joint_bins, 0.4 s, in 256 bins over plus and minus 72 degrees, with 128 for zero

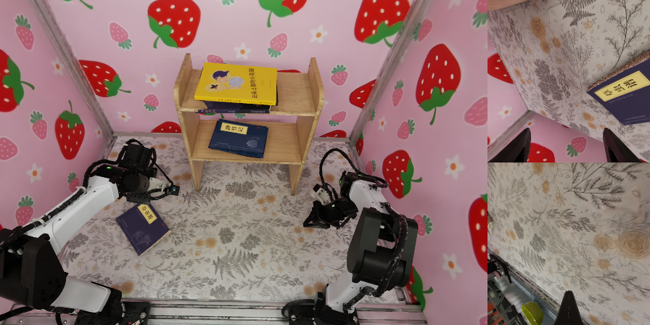R joints -15 95 62 -69 -35 -18, 257 -278 101, 0 59 -81, -2 -81 -59, 0. L joints -14 84 66 -43 -14 86, 355 258 160, 50 11 -86, -86 15 -48, 71. Camera -120 -62 872, 64 0 -77, 1 -100 1

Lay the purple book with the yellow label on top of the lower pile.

128 128 128 128 128 128 0 156 143 132 112 129 135 233
